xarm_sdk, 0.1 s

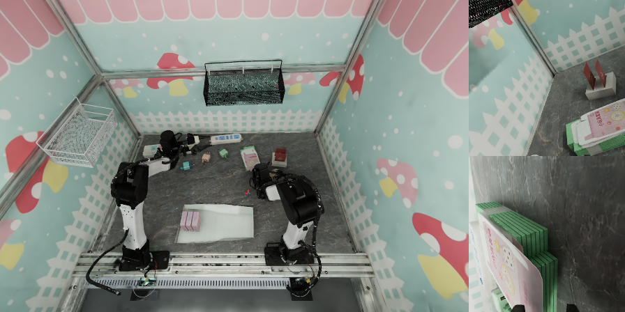R 403 -205 38, 81 10 -58, -57 -9 -82, 25. L 478 33 213, 22 -97 1, -83 -20 -53, 34. Camera -152 -93 922, 60 0 -80, -3 -100 -2
right.set_servo_cartesian([402.8, -205.4, 38.3, -125.4, -1.2, -82.3])
right.set_gripper_position(231)
left.set_servo_cartesian([477.7, 32.9, 212.6, -88.6, -58.3, -168.3])
left.set_gripper_position(314)

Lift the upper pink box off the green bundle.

right.set_servo_cartesian([407.9, -202.4, 43.1, -124.7, -0.5, -81.9])
right.set_gripper_position(238)
left.set_servo_cartesian([477.6, 32.9, 212.5, -88.6, -58.4, -168.3])
left.set_gripper_position(310)
